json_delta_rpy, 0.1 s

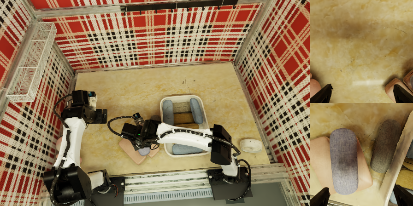R 187 85 146, 36 6 -93, 36 -93 8, 91. L 299 324 176, 40 -3 -92, -5 -100 1, 89. Camera -115 46 977, 51 -2 -86, -7 -100 -2

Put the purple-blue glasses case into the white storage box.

{"right": {"position": {"x": 0.7, "y": 1.1, "z": -3.5}, "grip": 1.00}}
